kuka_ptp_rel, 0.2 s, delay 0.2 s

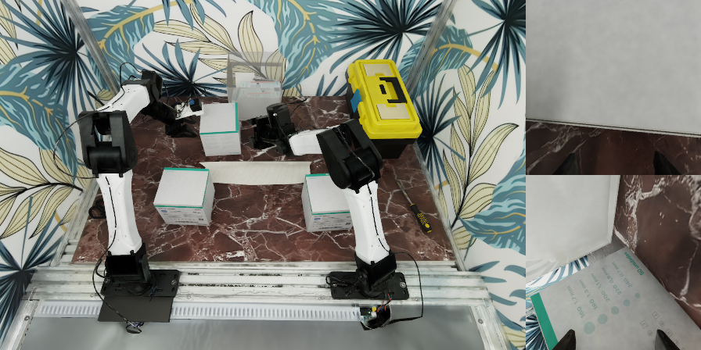R joints 29 127 80 19 -14 101, 504 27 79, 62 63 -46, -54 -7 -84, 56. L joints 2 131 111 -57 36 81, 495 225 88, 20 -57 -80, -98 -15 -14, 55. Camera -200 -34 832, 56 2 -83, 1 -100 -1

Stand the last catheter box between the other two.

R: PTP_REL {A1 0.86, A2 0.92, A3 1.51, A4 -0.44, A5 1.13, A6 0.34}
R: GRIP(54.9)
L: PTP_REL {A1 -0.92, A2 -0.36, A3 -0.75, A4 1.73, A5 -0.19, A6 -2.96}
L: GRIP(55.4)
